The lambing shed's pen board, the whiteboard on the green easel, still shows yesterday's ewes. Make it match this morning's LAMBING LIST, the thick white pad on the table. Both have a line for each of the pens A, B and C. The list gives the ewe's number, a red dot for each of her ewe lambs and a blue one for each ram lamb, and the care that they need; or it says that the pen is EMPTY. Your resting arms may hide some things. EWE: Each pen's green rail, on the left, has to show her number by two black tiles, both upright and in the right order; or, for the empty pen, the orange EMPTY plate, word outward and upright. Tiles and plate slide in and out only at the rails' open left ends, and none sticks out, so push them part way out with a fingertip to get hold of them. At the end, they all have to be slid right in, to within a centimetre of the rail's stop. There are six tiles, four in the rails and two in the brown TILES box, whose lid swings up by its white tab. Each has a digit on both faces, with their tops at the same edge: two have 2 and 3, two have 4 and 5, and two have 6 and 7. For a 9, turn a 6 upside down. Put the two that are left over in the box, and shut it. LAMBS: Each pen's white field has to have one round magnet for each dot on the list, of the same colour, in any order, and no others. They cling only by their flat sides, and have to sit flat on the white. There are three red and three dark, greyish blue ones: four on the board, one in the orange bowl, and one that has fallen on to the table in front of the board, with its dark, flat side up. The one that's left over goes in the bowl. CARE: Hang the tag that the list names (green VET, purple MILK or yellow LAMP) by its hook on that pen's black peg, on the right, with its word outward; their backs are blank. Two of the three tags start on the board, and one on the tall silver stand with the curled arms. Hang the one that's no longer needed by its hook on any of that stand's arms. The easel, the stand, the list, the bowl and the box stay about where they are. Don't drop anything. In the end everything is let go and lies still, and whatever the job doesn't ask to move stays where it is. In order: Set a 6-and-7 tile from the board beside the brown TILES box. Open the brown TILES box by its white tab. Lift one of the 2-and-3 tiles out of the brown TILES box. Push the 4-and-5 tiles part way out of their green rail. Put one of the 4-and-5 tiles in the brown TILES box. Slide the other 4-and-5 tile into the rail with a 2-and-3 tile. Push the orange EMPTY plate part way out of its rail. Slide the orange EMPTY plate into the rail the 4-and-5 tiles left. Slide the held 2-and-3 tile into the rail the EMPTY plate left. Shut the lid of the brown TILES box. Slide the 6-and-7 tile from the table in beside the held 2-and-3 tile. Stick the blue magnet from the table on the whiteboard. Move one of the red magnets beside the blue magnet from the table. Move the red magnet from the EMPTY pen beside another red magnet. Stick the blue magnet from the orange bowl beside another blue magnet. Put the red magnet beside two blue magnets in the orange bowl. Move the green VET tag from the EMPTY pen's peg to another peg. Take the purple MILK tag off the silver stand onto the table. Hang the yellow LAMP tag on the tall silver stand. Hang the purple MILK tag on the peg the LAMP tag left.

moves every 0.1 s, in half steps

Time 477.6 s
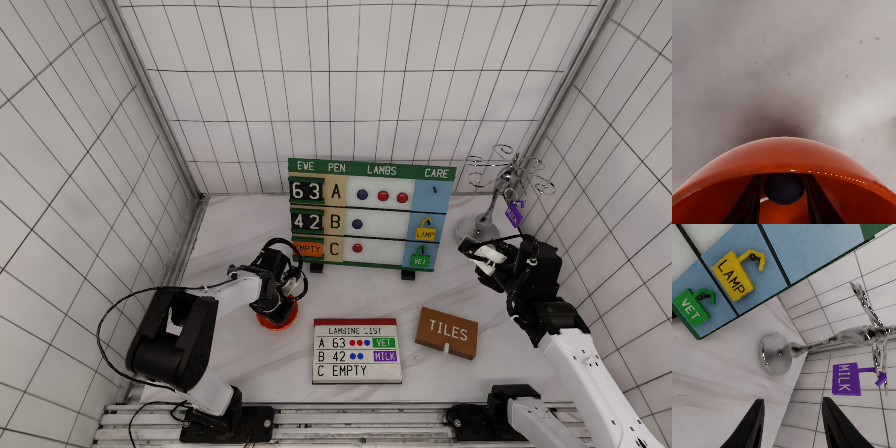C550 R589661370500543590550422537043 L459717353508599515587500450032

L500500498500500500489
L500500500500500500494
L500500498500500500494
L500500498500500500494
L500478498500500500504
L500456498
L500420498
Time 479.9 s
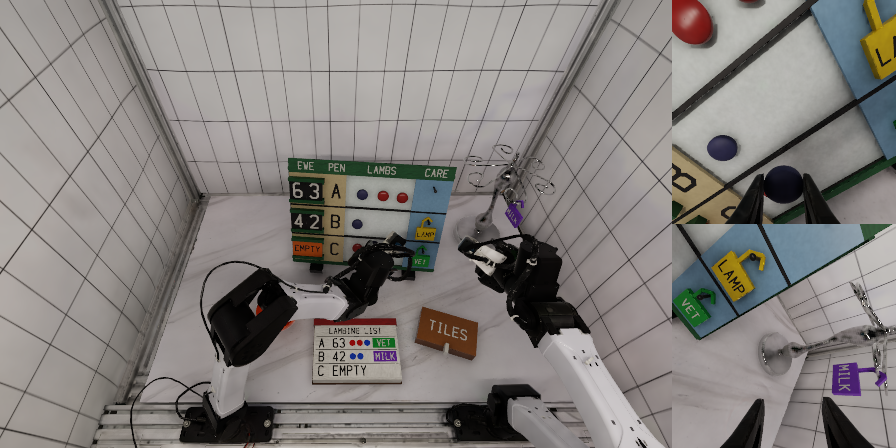C550 R589661370500543590550422537043 L525682389520530593580551467027

L517434576530492482500
L500448557520494487500
L497454539515496490500
L501460524511498492500
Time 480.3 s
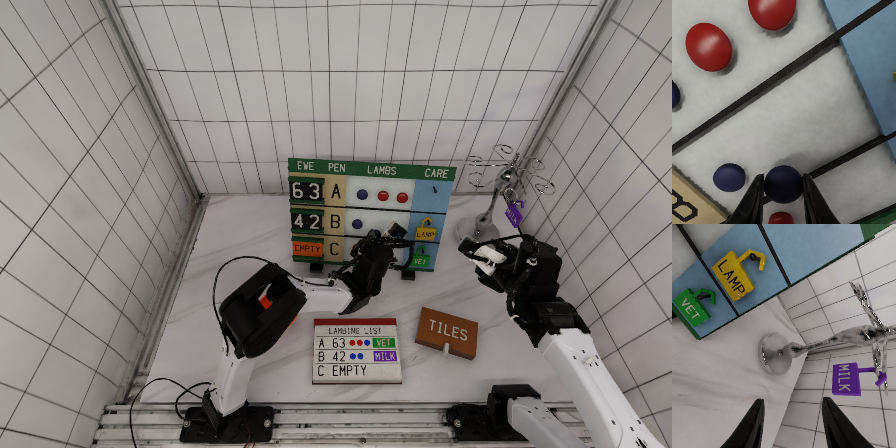C550 R589661370500543590550422537043 L526679396518521596583549473027

L505462520511500492500
L506464517511500492500
L504464518511500492500
L506472529509500493500
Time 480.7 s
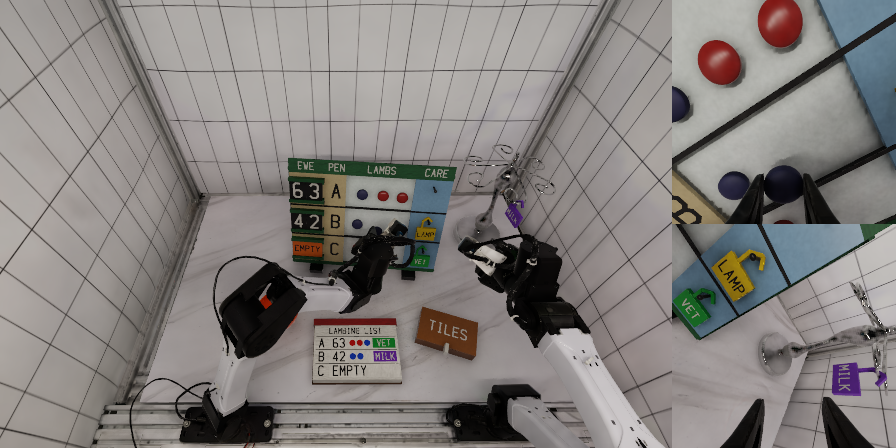C550 R589661370500543590550422537043 L527676397518518597584548475027

L503490538505500495500
L503504538
L502514532
L504512518
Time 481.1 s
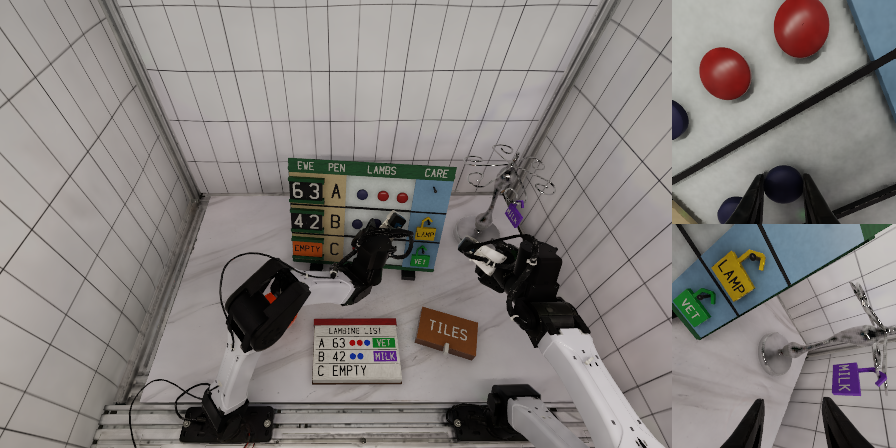C550 R589661370501543590550422537043 L527675403517516597585547477027

L505506507
L504502501
L504502501
L504502501
L504502501
L504502501
L504502501
L504502501
L504502501
L504502501
L504502501500502500517
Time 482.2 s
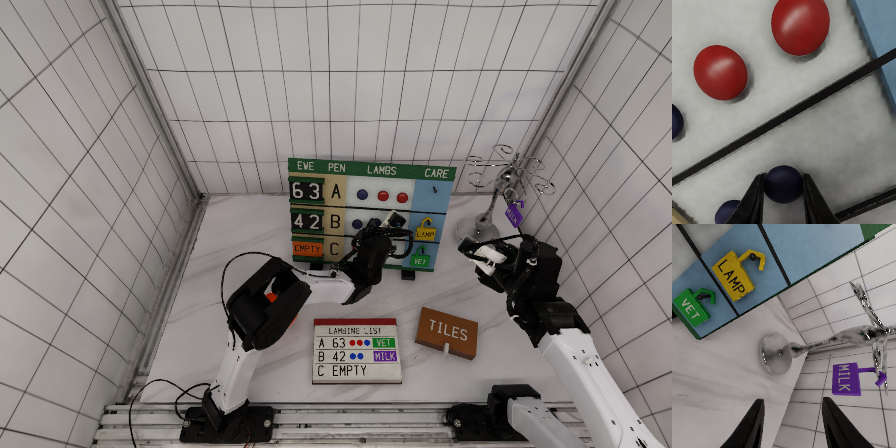C550 R589661370501543590550422537043 L527676403517516597585548477027

L504502501500502500517
L502502500500500500512
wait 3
L495494476
L492488457
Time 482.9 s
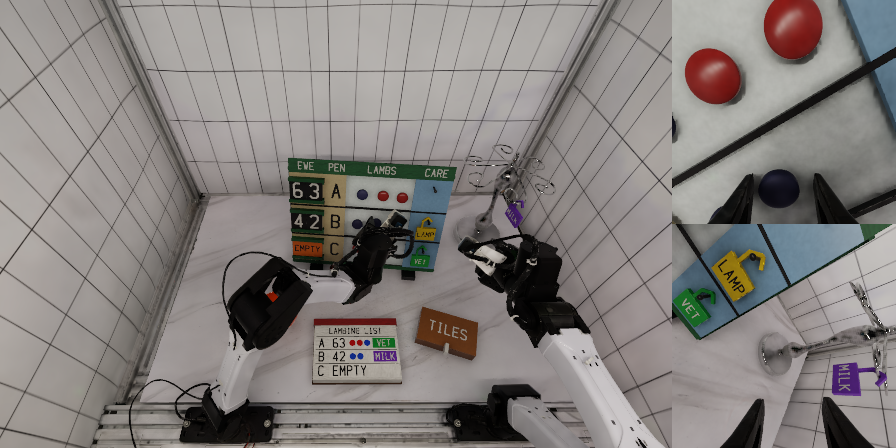C550 R589661370501543590550422537043 L528676404519516597585547476043

L472508429494496503500
L453520408490492503500
L435540406486488500500
L422560418484482498500
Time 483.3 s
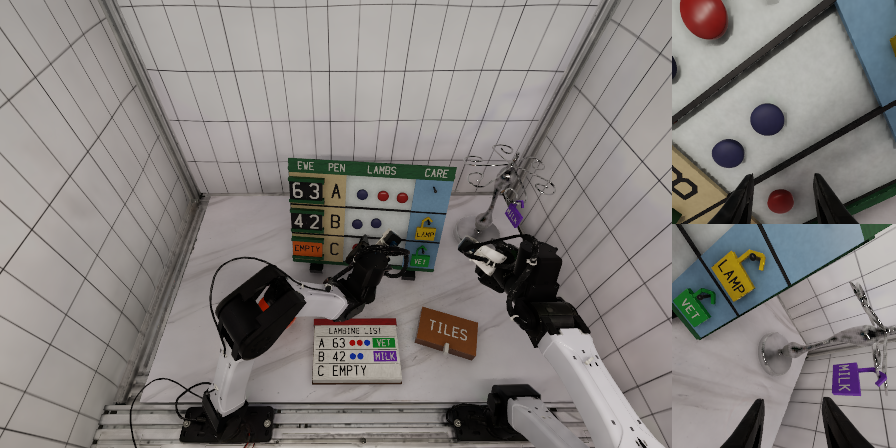C550 R589661370501543590550422537043 L522684391517524596582550473043

L424570450484482498500
L434568475486482498500
L460536503493488495500
L477522521497490494500
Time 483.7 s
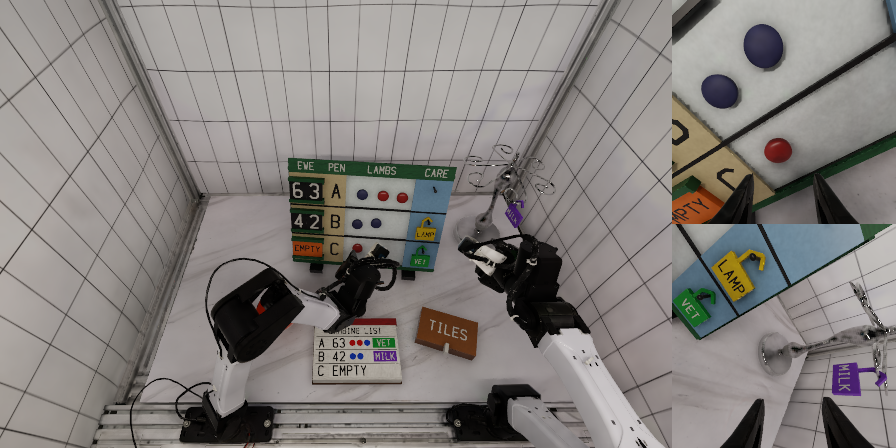C550 R589661370501543590550422537043 L515693387513531594583549473043

L482518519497492496500
L489512512
hold
L500494500
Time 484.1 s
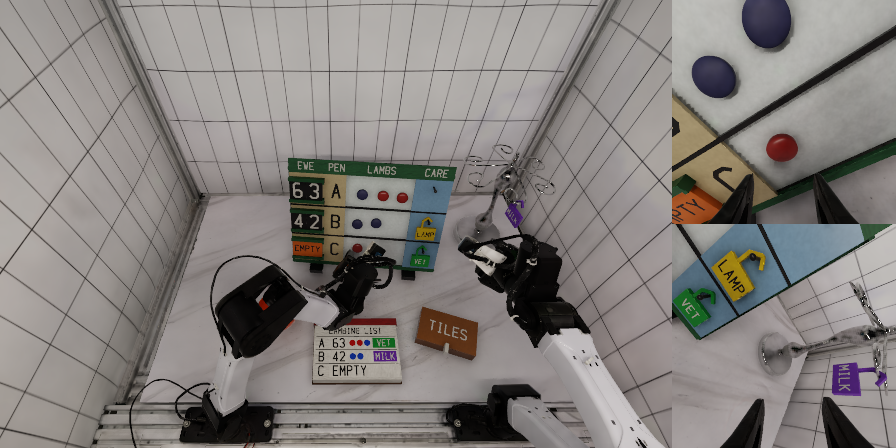C550 R589661370501543590550422537043 L513696389510532594583549474043

L500494500
L498494500
L498494500
L498496498
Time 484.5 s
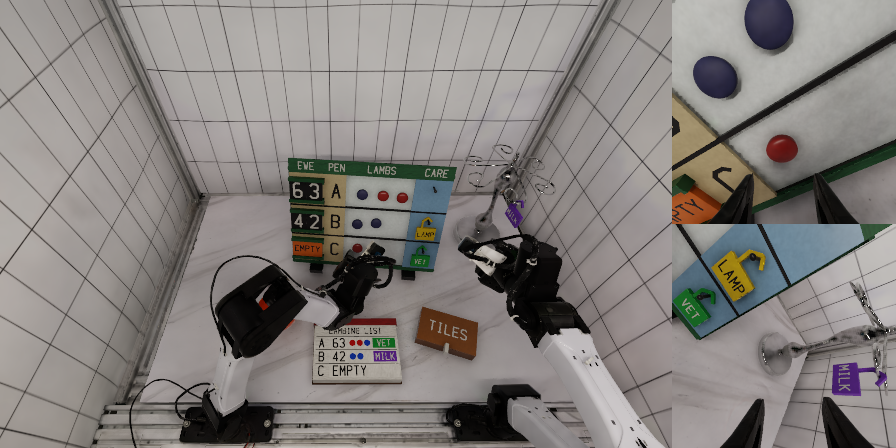C550 R589661370501543590550422537043 L513696390510532594584548475043

L498496500
L498496500
L498496498
L498496498
L498496500
L498496500
L498496498
L498496500
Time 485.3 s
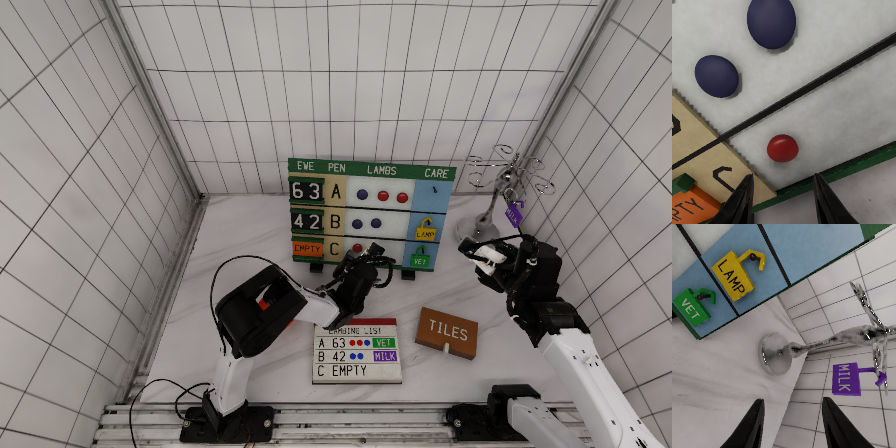C550 R589661370501543590550422537043 L513696390510532594585547475043

hold
L500496500
hold
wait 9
L502504514500498502500
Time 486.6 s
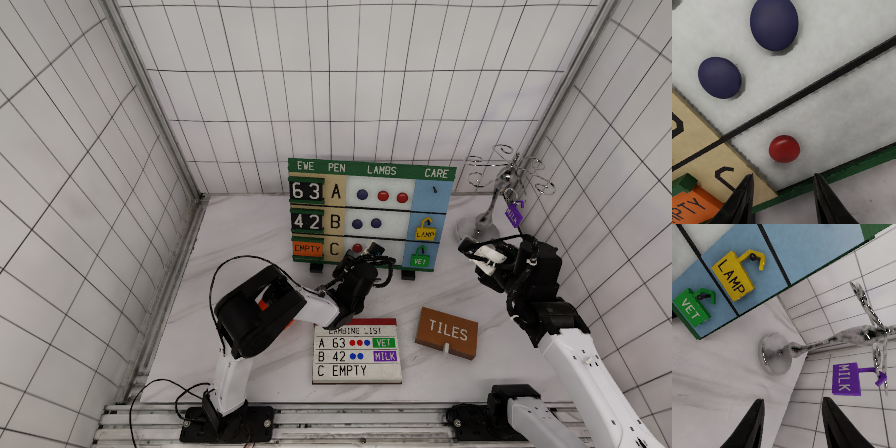C550 R589661370501543590550422537043 L513695390510531594585547476043

L504508528
L505512536500496502500
L499530538499496504500
L496550533495498507500
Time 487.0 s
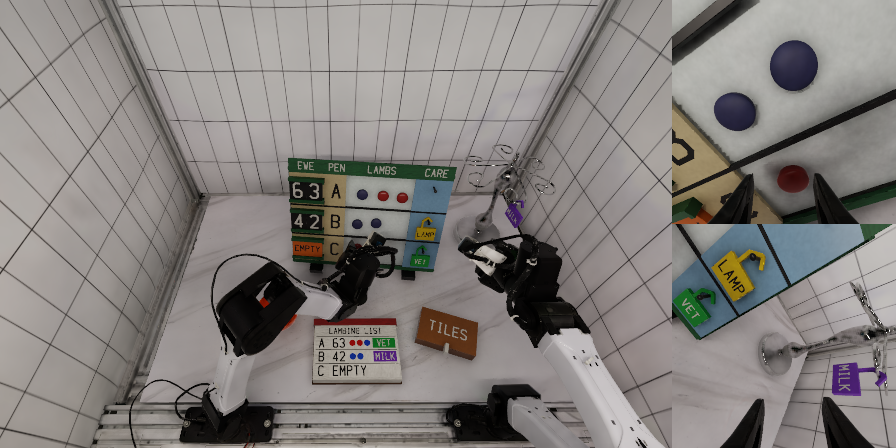C550 R589661370501543590550422537043 L514691395509528596587545479043

L496556527493500509500
L498548518493500507500
L501538510495502505500
L503536504495504505500
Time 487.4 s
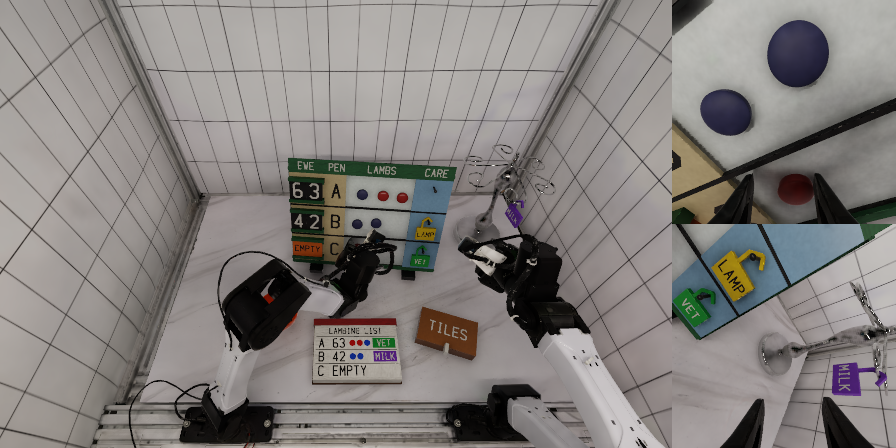C550 R589661370501543590550422537043 L514693398507528596587546480043

L500540502493504507500
L500540502493504507500
L500540502493504507500
L500536500495502505500
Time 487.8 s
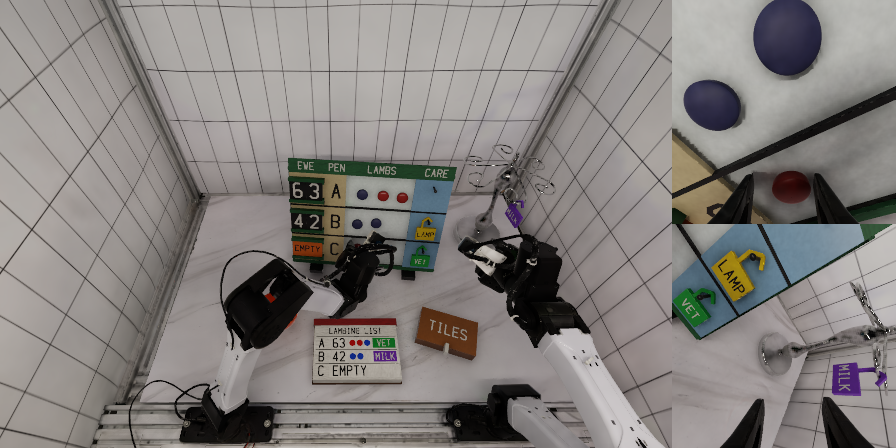C550 R589661370501543590550422537043 L514696398507530595586547479043

L500522500
L502508500
hold
hold
hold
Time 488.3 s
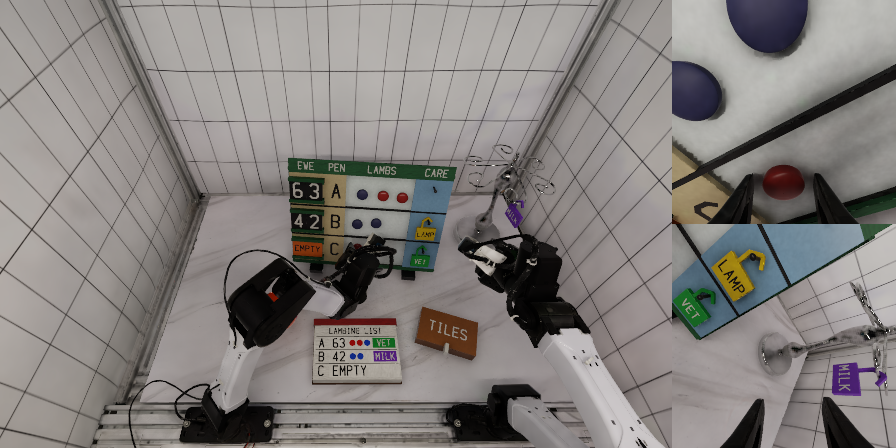C550 R589661370501543590550422537043 L514698398507532595585548478043

L500498500502500500478
L500498500502500500478
L500498500500500500487
L500498500500500500494
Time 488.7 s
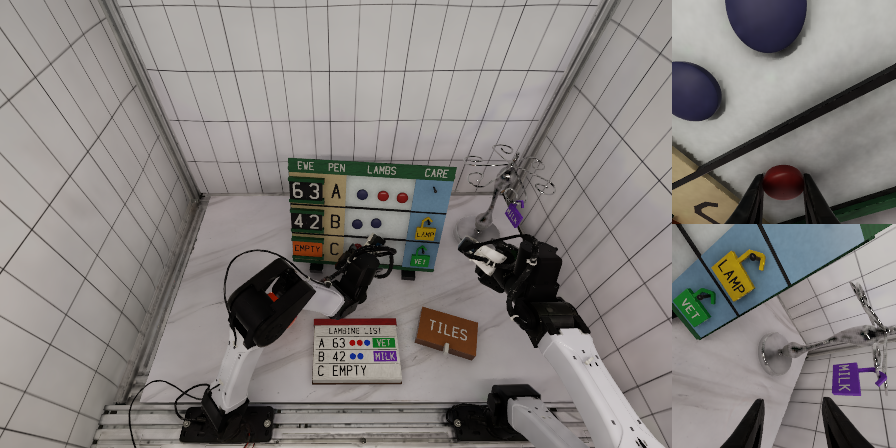C550 R589661370501543590550422537043 L514698398507532595585548477027

L500498500502500500494
L500498500502500500494
L498494486500500500504
L496488470
L481482438492502501500
L465472410486502504500
L442464405471502506500
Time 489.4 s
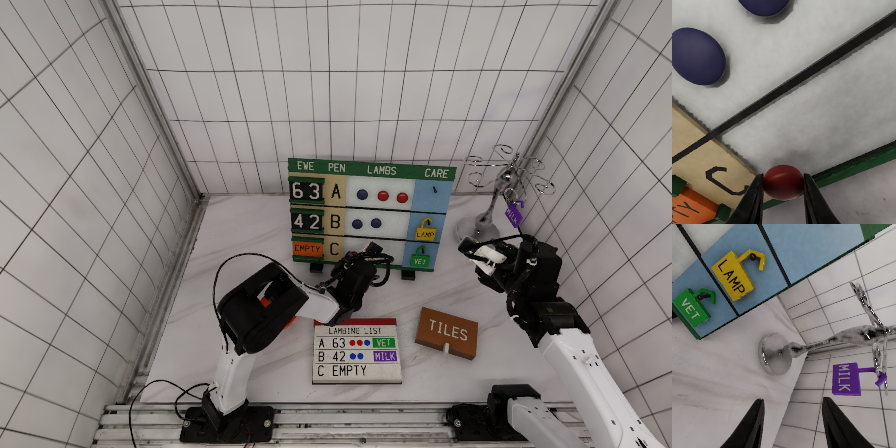C550 R589661370501543590550422537043 L511698390508536593583549473027

L426468415457502510500
L403494423437502515500
L386528417424504521500
L370550407410502522500
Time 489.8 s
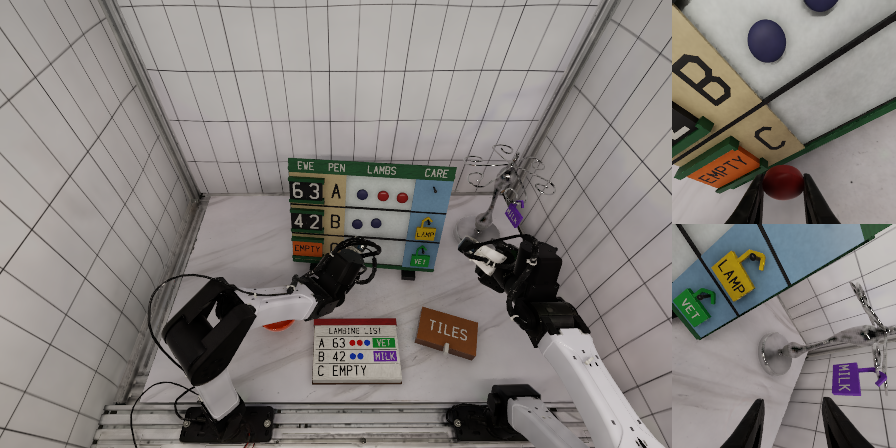C550 R589661370501543590550422537043 L498691382508556583581545462027

L370550395402502520500
L371536387397500512500
L370522377396496506500
L369518367393490503500
